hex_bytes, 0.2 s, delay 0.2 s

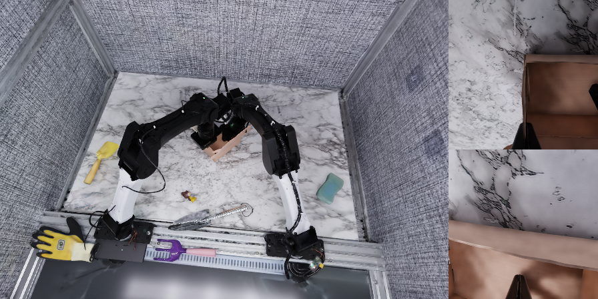R 15 899 519, -40 91 -9, 68 35 64, 0. L -54 836 453, -1 100 -2, 75 2 66, 1. Camera 915, 1 89 46, 100 -2 0

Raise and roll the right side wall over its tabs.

8028018007FF7FF7FDFFF7FA8197EA7EE80580DB94
